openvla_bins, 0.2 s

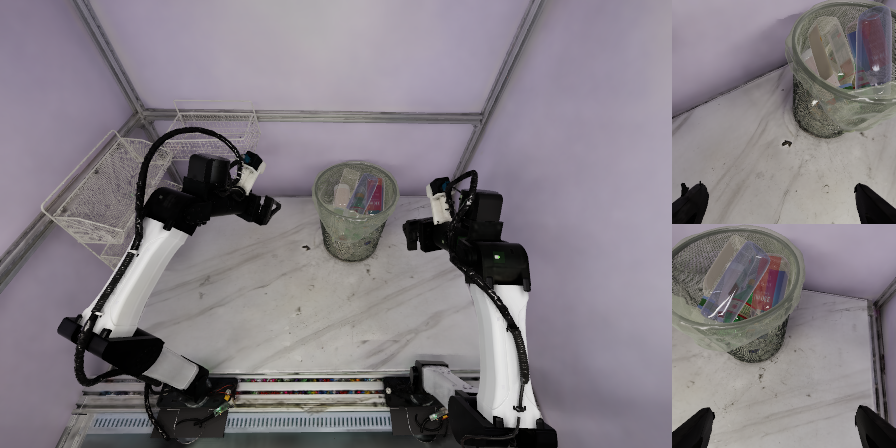R 212 2 654, -18 -22 96, 98 -16 14, 92. L -190 -62 706, 40 -12 91, 85 41 -32, 91. Camera 880, 2 -63 -77

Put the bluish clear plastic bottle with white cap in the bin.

128 128 128 128 128 128 254 128 128 128 128 128 128 254
